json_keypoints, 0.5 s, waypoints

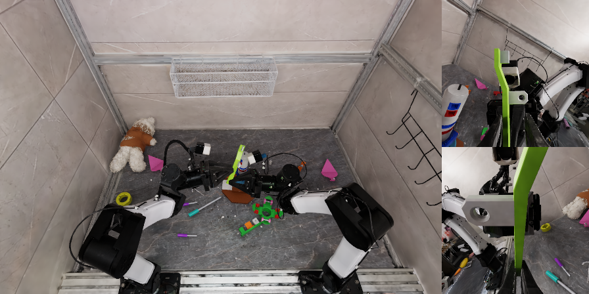R 273 22 236, 0 100 10, 85 5 -53, 5. L 291 37 286, 18 -97 15, -87 -8 49, 25. Camera -122 67 897, 64 -1 -77, -1 -100 0
{"right": {"points": [272.8, -97.7, 224.6, 262.1, 21.1, 243.0, 283.5, 22.4, 229.5]}, "left": {"points": [269.5, 154.2, 268.2, 271.4, 35.6, 296.8, 310.1, 39.4, 275.1]}}

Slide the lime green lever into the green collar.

{"right": {"points": [272.5, -97.6, 226.7, 261.4, 21.3, 242.3, 278.4, 22.6, 231.8]}, "left": {"points": [272.3, 146.6, 258.8, 273.6, 27.6, 285.7, 310.6, 30.8, 262.7]}}
